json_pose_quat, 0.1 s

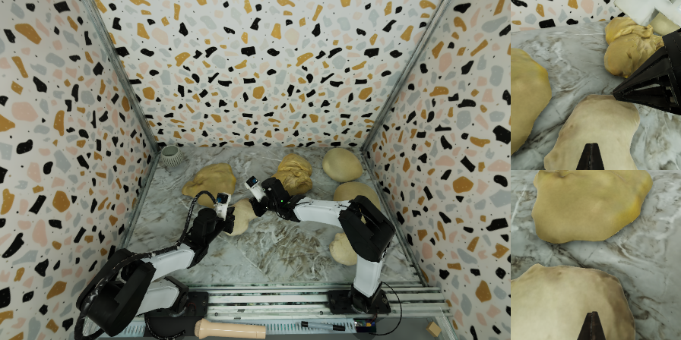R 357 58 91, 48 60 -64, 73 -68 -8, 0. L 303 134 117, 80 -46 -37, -45 -88 12, 0. Camera -127 62 878, 64 -2 -77, -1 -100 2
{"right": {"position": [0.357, 0.058, 0.091], "rotation": [0.201, -0.836, -0.348, -0.373], "gripper": 0.000}, "left": {"position": [0.303, 0.134, 0.117], "rotation": [0.179, 0.813, -0.161, 0.530], "gripper": 0.000}}

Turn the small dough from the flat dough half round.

{"right": {"position": [0.360, 0.045, 0.070], "rotation": [0.194, -0.883, -0.334, -0.267]}, "left": {"position": [0.277, 0.142, 0.097], "rotation": [0.183, 0.888, -0.099, 0.411]}}
